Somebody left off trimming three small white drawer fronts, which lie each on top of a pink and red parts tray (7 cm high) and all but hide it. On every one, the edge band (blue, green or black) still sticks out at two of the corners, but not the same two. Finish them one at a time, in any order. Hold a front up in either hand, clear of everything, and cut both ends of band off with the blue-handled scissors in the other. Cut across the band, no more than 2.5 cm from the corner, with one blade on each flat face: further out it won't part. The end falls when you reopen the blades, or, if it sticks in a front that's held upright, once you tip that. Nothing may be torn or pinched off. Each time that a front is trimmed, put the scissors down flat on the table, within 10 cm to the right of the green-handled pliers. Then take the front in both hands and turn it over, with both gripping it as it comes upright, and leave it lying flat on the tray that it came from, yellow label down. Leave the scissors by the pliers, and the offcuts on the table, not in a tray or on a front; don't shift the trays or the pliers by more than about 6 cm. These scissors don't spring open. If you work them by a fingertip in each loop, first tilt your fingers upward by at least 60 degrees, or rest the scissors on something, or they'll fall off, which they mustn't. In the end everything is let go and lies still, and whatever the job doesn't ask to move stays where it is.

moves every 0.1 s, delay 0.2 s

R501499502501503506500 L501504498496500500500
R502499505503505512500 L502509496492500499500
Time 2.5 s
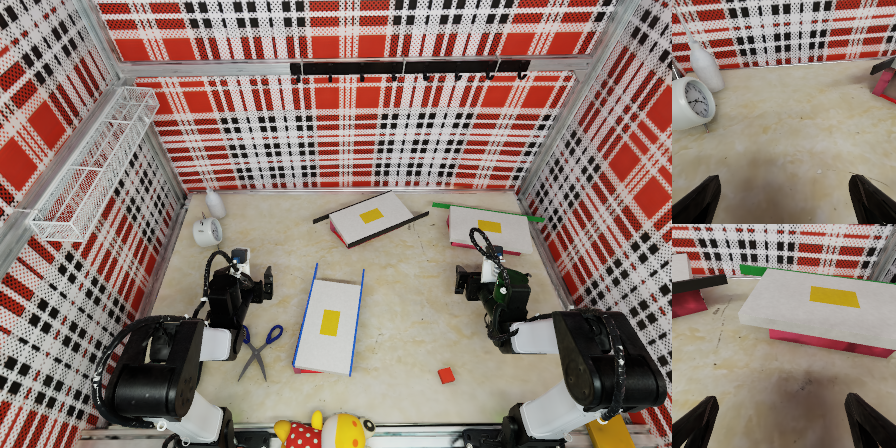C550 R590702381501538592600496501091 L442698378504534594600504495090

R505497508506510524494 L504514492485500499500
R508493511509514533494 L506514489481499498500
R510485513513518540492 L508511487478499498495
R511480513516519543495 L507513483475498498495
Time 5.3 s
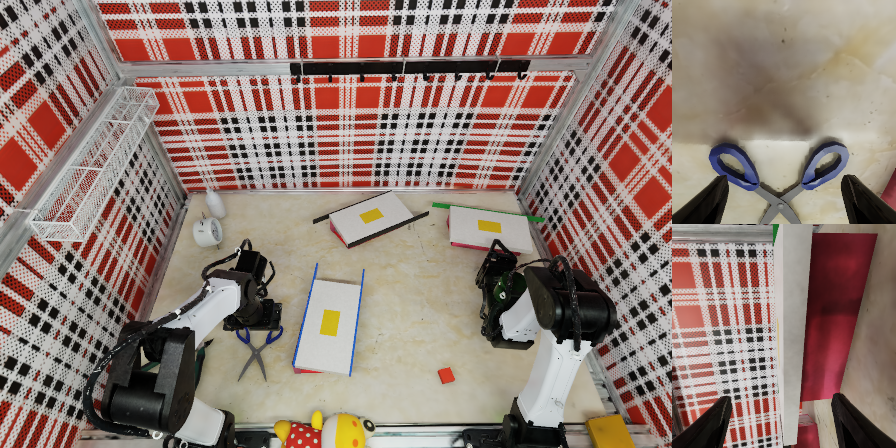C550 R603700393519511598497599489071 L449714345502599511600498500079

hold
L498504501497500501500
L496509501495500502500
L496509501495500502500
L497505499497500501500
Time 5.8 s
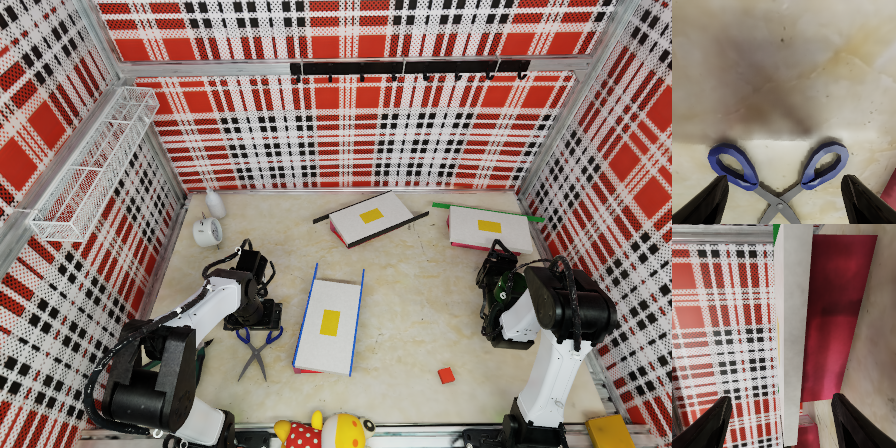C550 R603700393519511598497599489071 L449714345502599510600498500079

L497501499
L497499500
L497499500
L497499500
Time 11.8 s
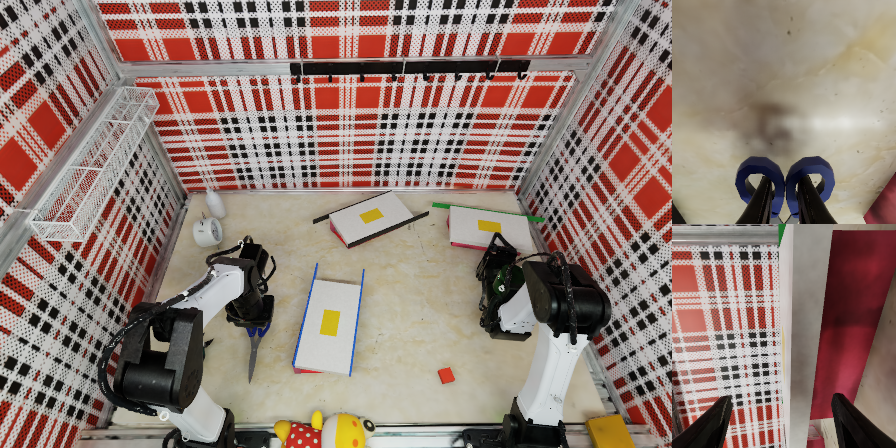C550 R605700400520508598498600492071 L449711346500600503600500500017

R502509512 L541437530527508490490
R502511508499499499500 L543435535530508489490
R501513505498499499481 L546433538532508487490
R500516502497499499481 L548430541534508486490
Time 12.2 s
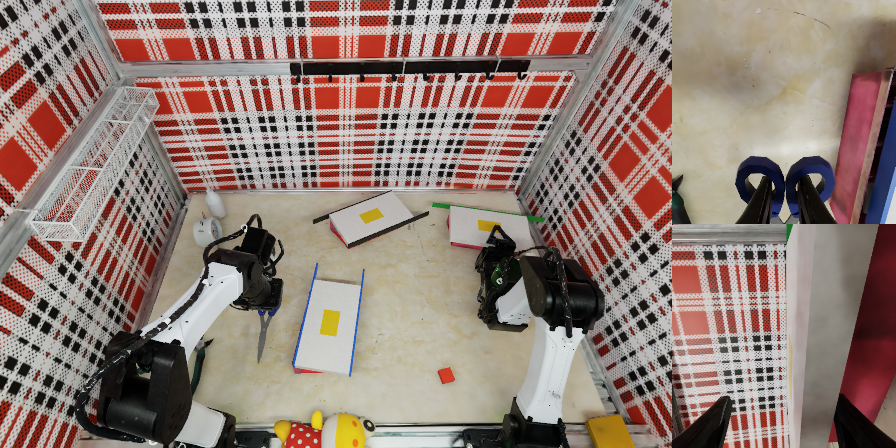C550 R606698405521504598498600497071 L458696353507597524599495490017

R498515500497499499473 L550427541535508484490
R498514500497499499482 L553423542537508483490
R498511500498499499475 L555419542538508482490
R498507500499499499484 L557414542539508481490
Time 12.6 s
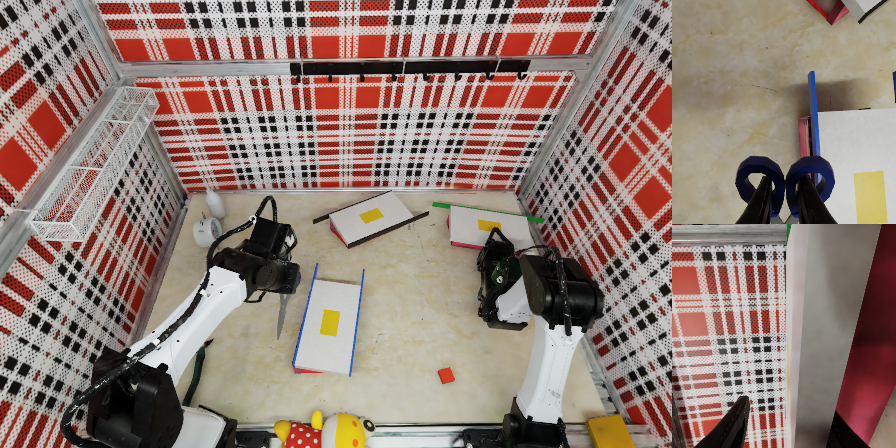C550 R606700406521505598498600496040 L471682361519587546597490478017

R498504500500499499471 L558408541540508480490
R498499500501500498479 L559404539540507478490
R499498500501500498484 L560403536540507477490
R499499500501500499484 L560405534539506477490
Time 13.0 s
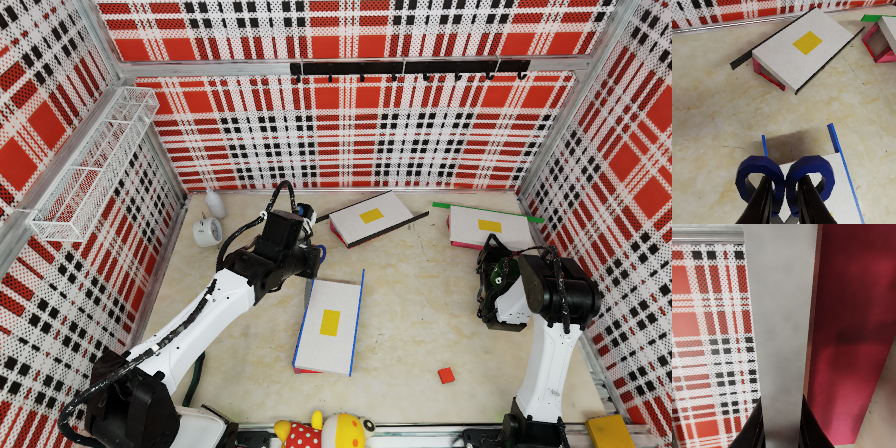C550 R606702406520507598498600494016 L486668370535567565592485465017

R500494500501500499484 L559405530539506477490
R499488500 L558400527540506475490
R499476501 L556395521540505473490
R499464501500499499490 L554392516541505472490
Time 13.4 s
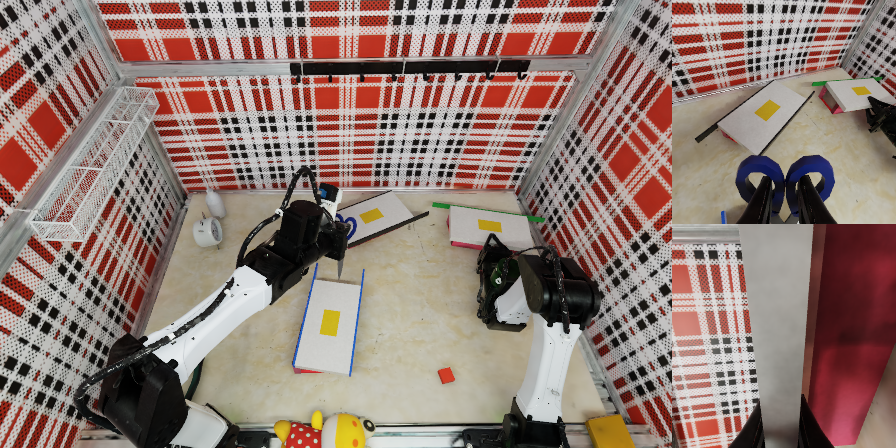C550 R606702406520506598498600494016 L504653378550542576586483452017

R499449503500496496490 L551391509541505472490
R499436505502493494490 L547391504541505471490
R499421508506487490490 L542393497541505470490
R500409511508484487490 L538395491541505469490
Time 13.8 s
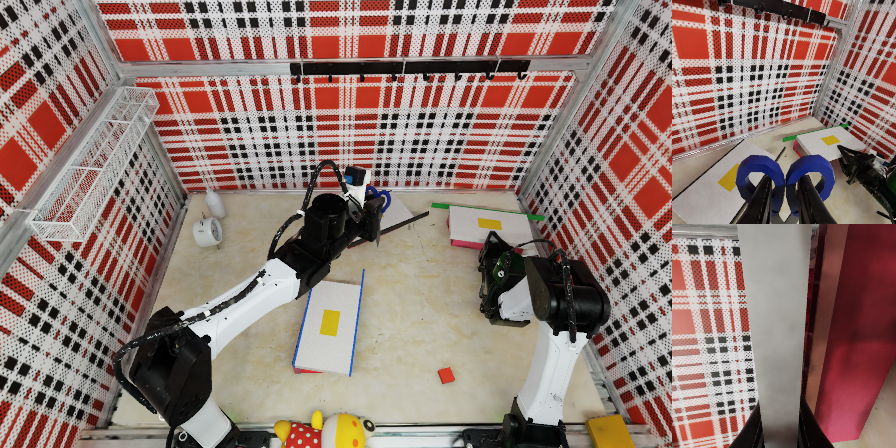C550 R606699406518512598500599488016 L522638385560511579579483442017

R500401511509481484490 L533398484540504469490
R497397508509479483490 L529401479539504469490
R496397502508477482490 L522406472539503468490
R495400497507477481490 L516412467538503468490
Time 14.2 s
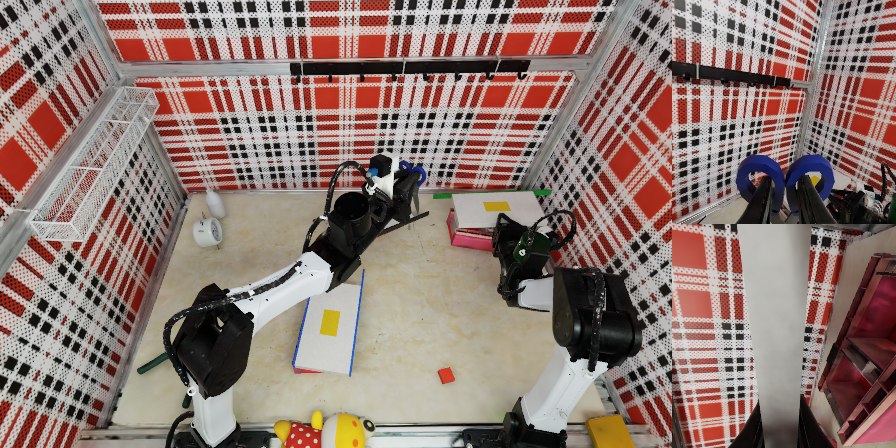C550 R608681409506512599512598488016 L538622387564477573572485432017

R495404490506477481490 L509421462538503468490
R494406485506478481490 L504428459537502469490
R493408479507478482490 L498437455536502469490
R492408475507479482490 L494444451535502470490
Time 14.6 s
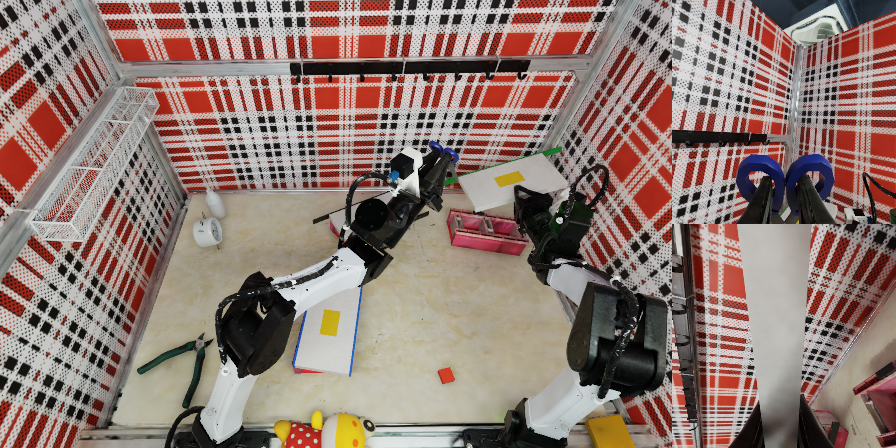C550 R611655411486511598532595494016 L550606383555439557566491426017

R491411470508480483490 L490455452530502475490
R489413466509481484490 L488464456525501480490
R488417463509482485490 L485471464518501485490
R487420461509483486490 L484474471514500488490
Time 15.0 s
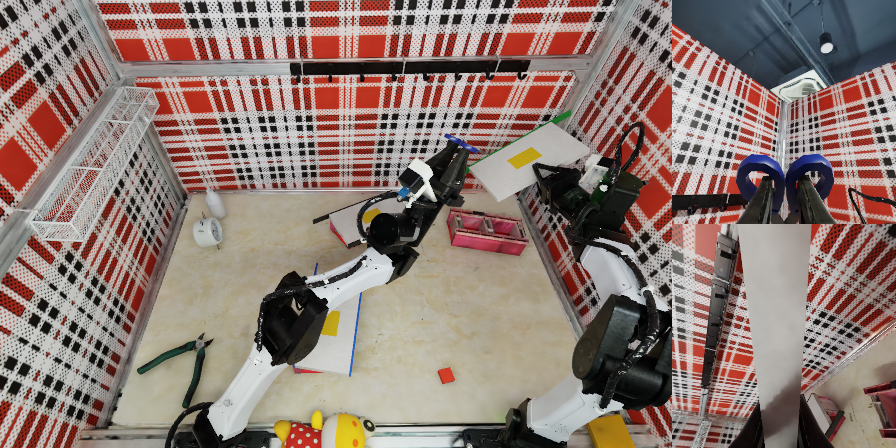C550 R613638408472511595544590502016 L553597376541418539564496423017

R486423459509483487490 L486479477511501491514
R485426458509484487490 L489482480509501493510
R484433457509484488490 L492486482507501494509
R483440458508485489490 L493488484506501495500
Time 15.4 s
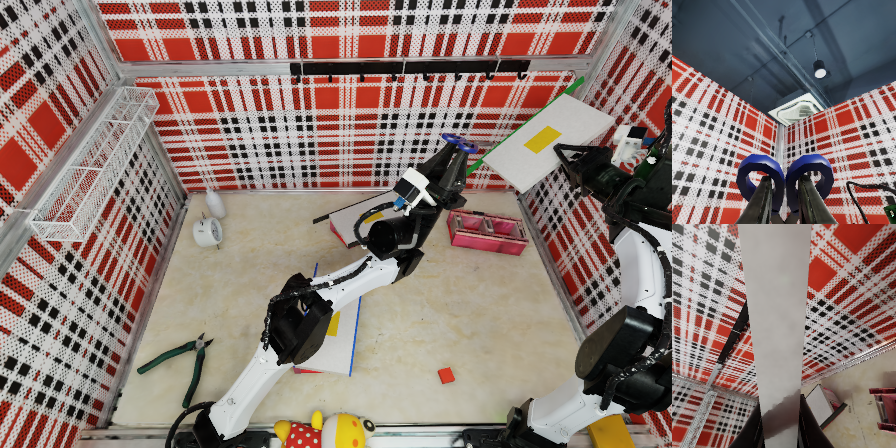C550 R614617400460510591555582516016 L549592371533410530564497423027

R484450461507485491490 L494489485506501496505
R485457463505486492490 L495489486506501496505
R483466467504488494490 L496490486505501497513
R480472469503490495490 L497490487505501497511
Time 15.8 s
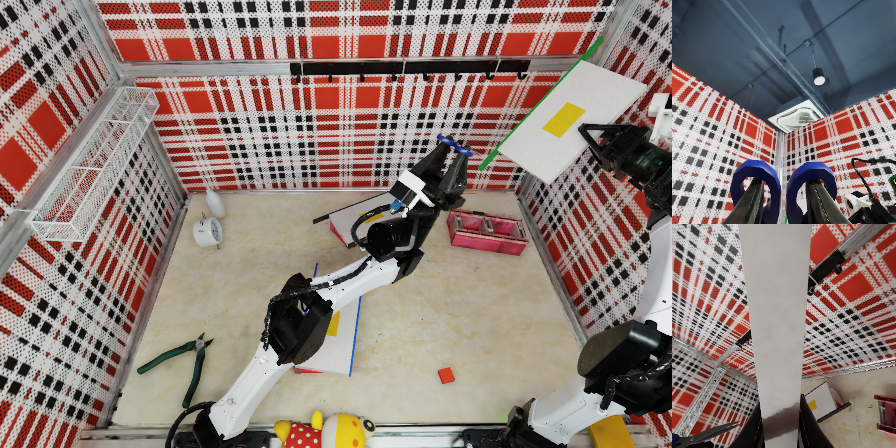C550 R612600391451506587562573529016 L547592370530409528564498423030

R476478472503492497490 L497490487505501497517
R475479474503493498490 L498491488504501497512
R478481477503495499490 L498490488504501498518
R478479476503496499490 L498491488504501498512
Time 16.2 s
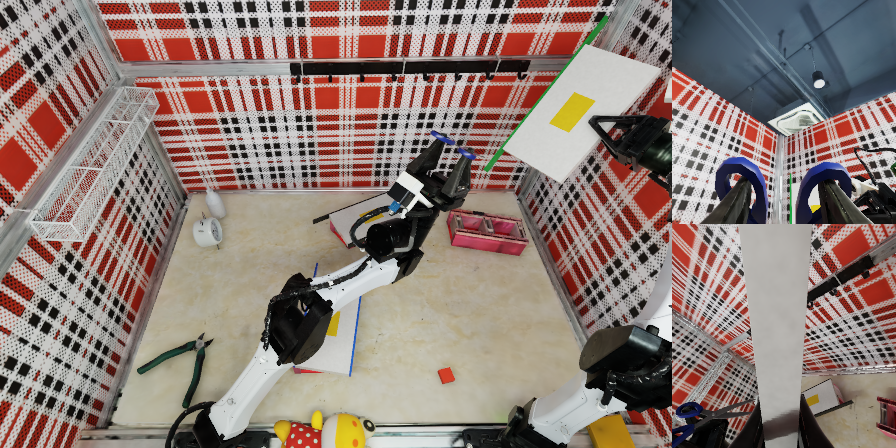C550 R610593386445506583564568537016 L547591369529408527564498424049

R480478476504497498490 L499491489504502498507
R480479476504497498490 L499491489504502498500
R481479477504497498490 L499491489504502498500
R481480478503497499490 L500493490503501498500
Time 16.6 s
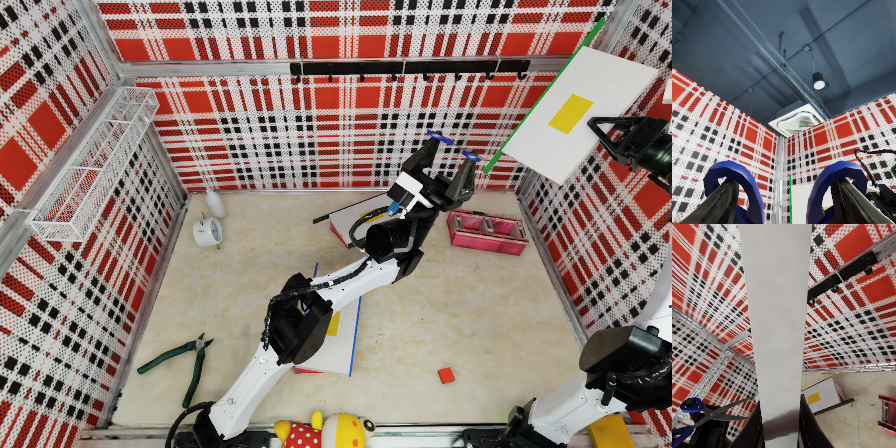C550 R609594385444506583563568538016 L546591369529408527564498424064

R482481479503497499490 L500495492
R483481480503497499490 L501499496
R484481481503497499490
R487485486503497499490
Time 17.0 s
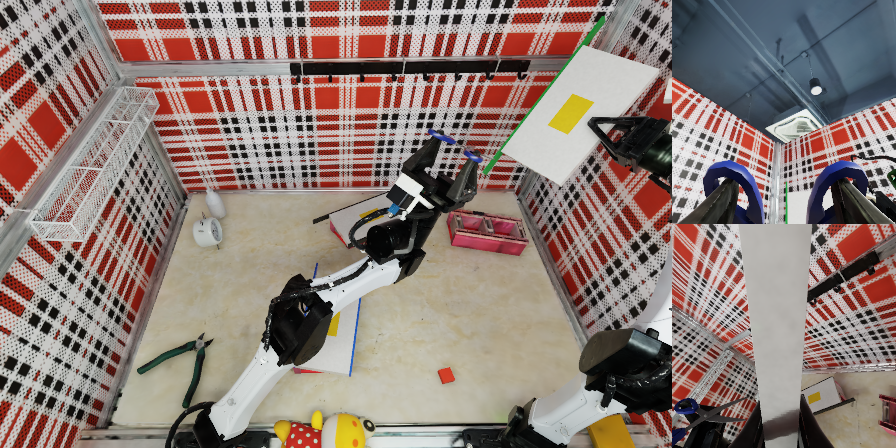C550 R608592383444506583564567538016 L546589366527407523563499422065

R493493494 L500500502
R500502502
R506507507497501502490 L500500502
R508508508497502502490 L500501502
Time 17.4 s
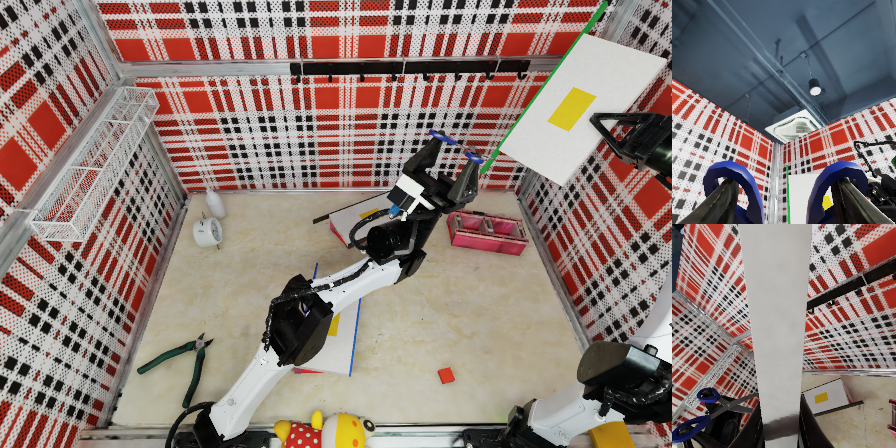C550 R603586377441503581564563544016 L546589366527407523563499423065

R507508508497502502490 L501501502
R507507508497502502490 L501501502
R507507508498502501490 L501501502
R505505505
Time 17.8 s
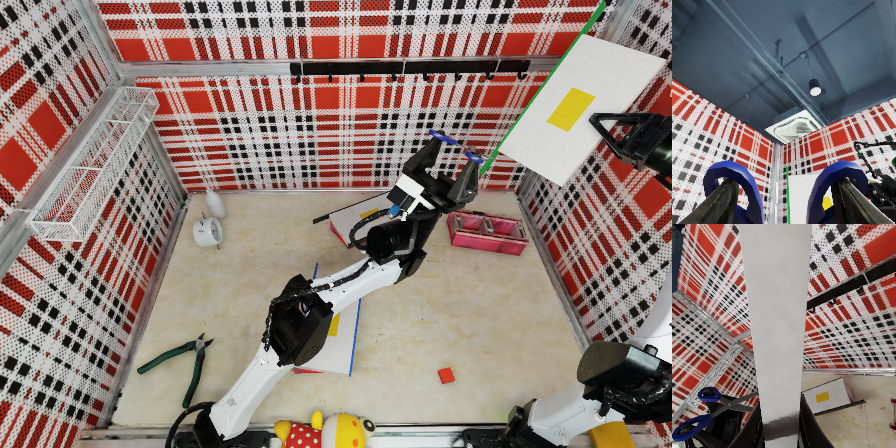C550 R603587378441504580563564544016 L546589366527406523563499423065

R503501502
hold
R499498498
R499498498
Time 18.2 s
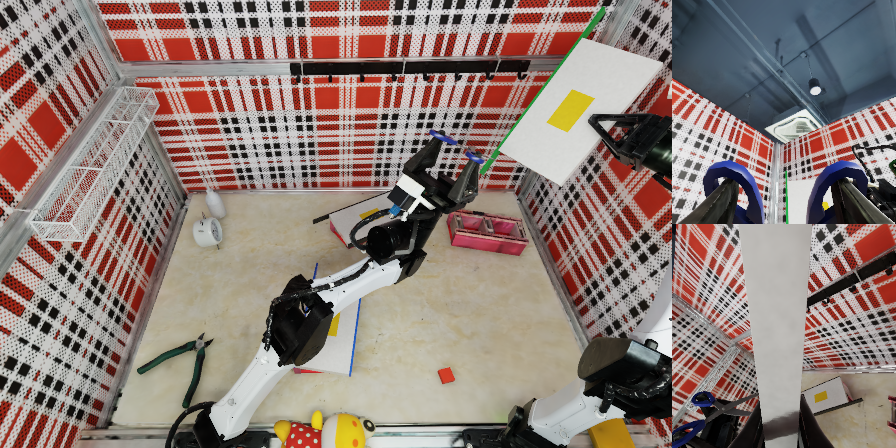C550 R604588380442505581563566541016 L546589366527407523563499423065

R499498498
R499498498
R498498498
R499498499
R499498499
R495495498501499499490
R492493498502498499490
R486488496504497498490
R481487495505496497490
R478483490506496497490
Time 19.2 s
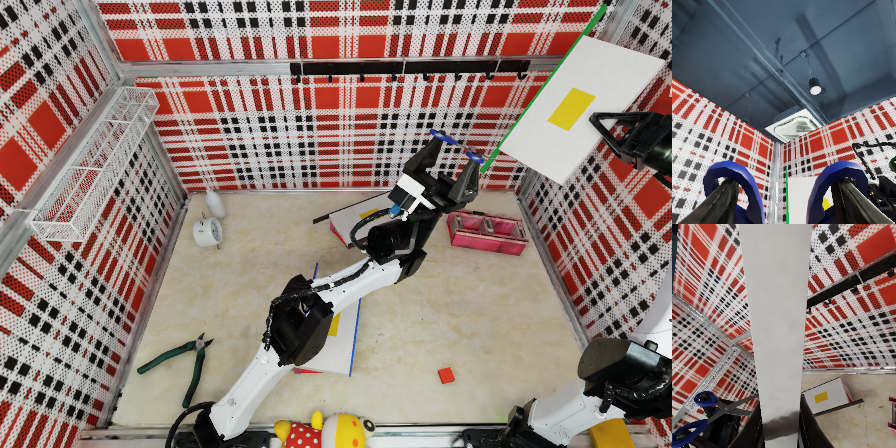C550 R603587379442504581563565542016 L547589366527407523563499423065

R477479485507496496490
R479478482507497496490
R479477480508497495490
R482481481507498496490 L500500500500500500492
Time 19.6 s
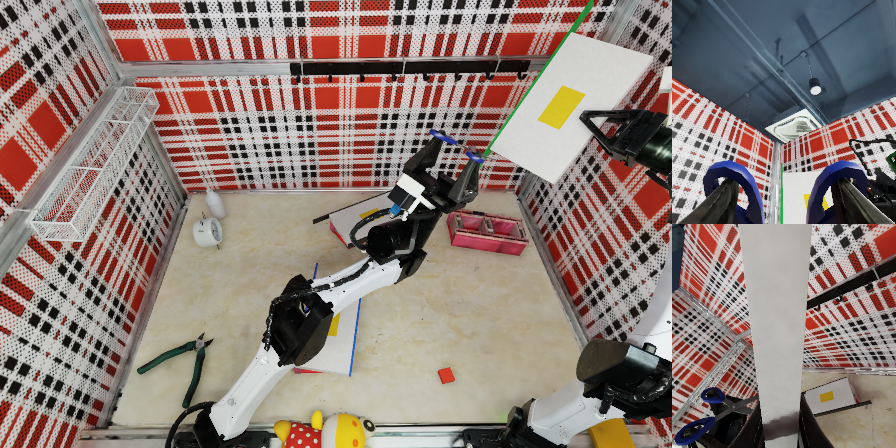C550 R598585378438504579562564546016 L547589366527407524564499423065

R485485484505498497490 L500500500500500500492
R489490490504499498490 L500500500500500500488
R493494494502499498490 L500500500500500500493
R495497497 L500500500500501500488
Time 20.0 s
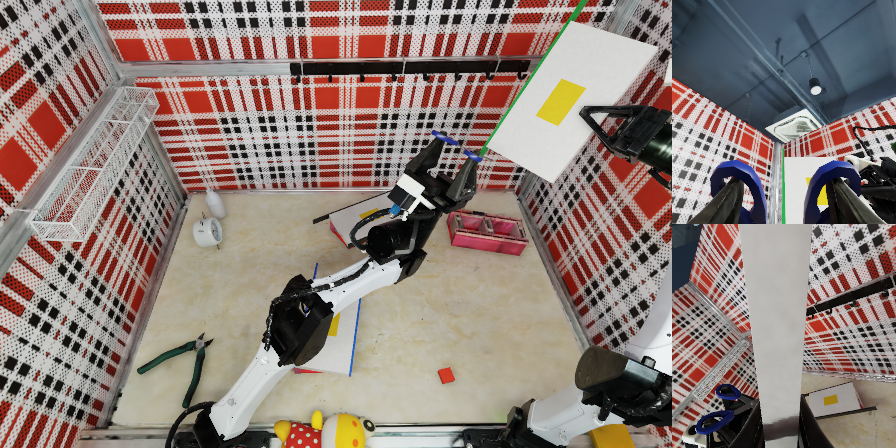C550 R594581374437501578563559550016 L546589366527407524564499423056

R497497497 L500500500500500500492
R497499499 L500500500500500500486
R498501500 L500500499500501500490
R498501499 L500500500500501500461
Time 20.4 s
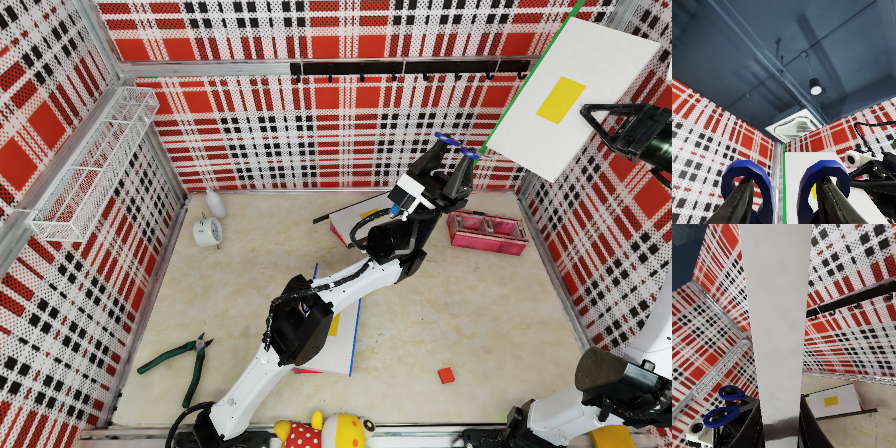C550 R593579373437501577564558551016 L546589366527407524564499423041

R497501499 L499499499501501500462
R497501499 L499498498501501500468
R498501499 L499498497501500500468
R498501499 L500498497501501500468
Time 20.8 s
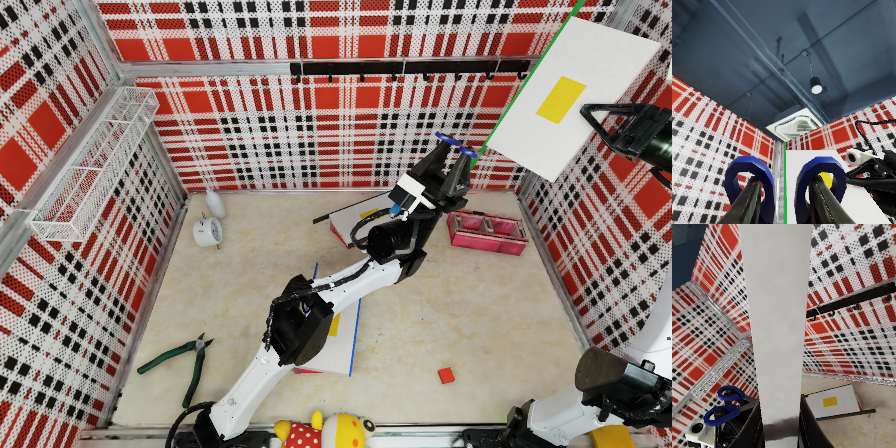C550 R593579373437501578564557551016 L547589367527407524564498423032

R498501499 L499499498
R498501499 L499498498
R498501499 L499499497
R498501499 L500499497
R498501499 L499499498
L499499498
L499499498501500500514
R499501499 L500499497501500500505
R500501500 L500499498501500500507
R503499501
R506498502502502500490 L499499503
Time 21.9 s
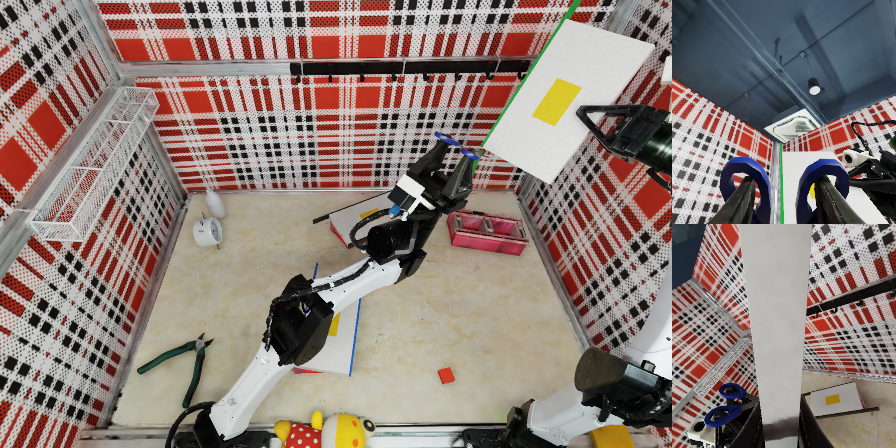C550 R592580373435502576563558552016 L547589366528407523563500422040

R506497502502502500490 L499500502
R505498502502502500490 L499500502499499500509
R505497502503502499490 L499500502499499500509
R505497502503502499490 L499500502499499500513
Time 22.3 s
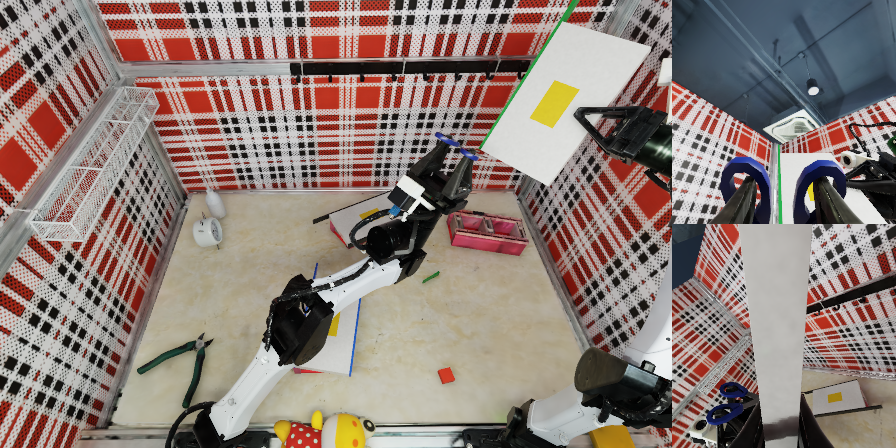C550 R591580372435502576562559552016 L547589365528407522563500422043

R505497502502502499490 L499500502499499500509
R506499503 L499500502499499500513
R507501504500502500490 L499499501499500500509
R511505509498503501490 L490494505499498500505
